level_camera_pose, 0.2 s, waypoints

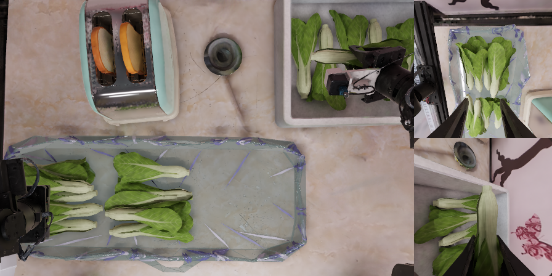R 272 776 192, -41 70 58, 0 -64 77, 34. L -363 779 -111, -20 98 -1, -1 1 100, 56. Camera 953, -3 100 4, 100 3 0
R568694298459570558500436577034 L409695222480598499499501600056

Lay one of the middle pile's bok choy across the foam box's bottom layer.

R578695311457561566498426567029 L409695222480598499499501600055
